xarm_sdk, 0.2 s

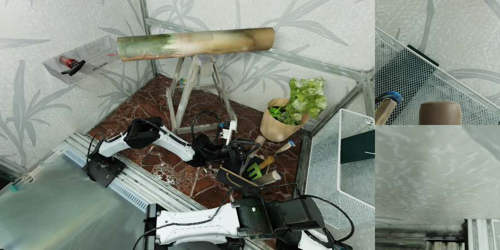R 67 -510 232, 12 -80 -58, -99 -5 -14, 47. L 270 -290 287, 37 -77 51, -82 -1 58, 26. Camera -117 -236 782, 54 32 -78, 51 -86 0
right.set_servo_cartesian([67.1, -509.5, 231.6, -166.8, -53.1, -97.8])
right.set_gripper_position(422)
left.set_servo_cartesian([269.7, -289.9, 287.2, 48.2, -39.4, 55.2])
left.set_gripper_position(233)

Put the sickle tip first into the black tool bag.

right.set_servo_cartesian([67.3, -509.6, 231.7, -166.8, -53.1, -97.8])
right.set_gripper_position(428)
left.set_servo_cartesian([271.3, -294.8, 250.5, 51.3, -41.5, 53.2])
left.set_gripper_position(0)
